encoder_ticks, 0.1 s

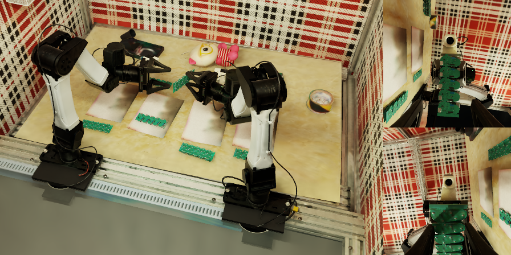R joints 28 101 31 70 -42 96, 309 -12 167, 34 94 -2, -12 2 -99, 36. L joints -15 95 31 55 64 -88, 295 66 169, 17 -98 -7, 13 -5 99, 59. Camera -705 -290 1068, 66 18 -73, 26 -97 0
2364,3198,2398,2839,1573,3135,36,1875,3126,2397,2670,2774,1047,59

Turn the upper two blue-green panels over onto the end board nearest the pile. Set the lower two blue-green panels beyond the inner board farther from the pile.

2364,3198,2398,2839,1573,3135,26,1870,3131,2395,2711,2776,1035,59
